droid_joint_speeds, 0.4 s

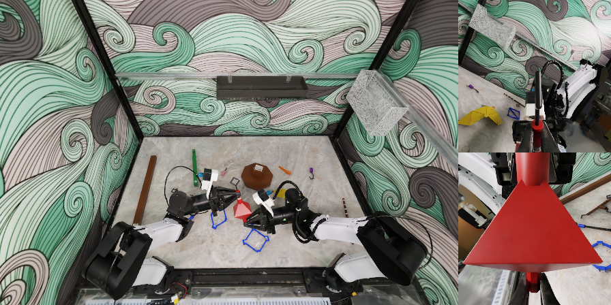R joints 38 83 23 43 -59 17, 159 5 155, -14 98 -14, 86 5 -51, 12. L joints -27 77 20 75 52 -44, 216 43 257, 16 -97 19, -87 -5 49, 10. Camera -135 75 876, 65 -1 -76, -1 -100 1

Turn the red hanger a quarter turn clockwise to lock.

[0.00, 0.00, 0.00, 0.01, 0.00, 0.00, 1.00, 0.00, -0.01, 0.00, 0.02, 0.01, 0.00, 0.73]
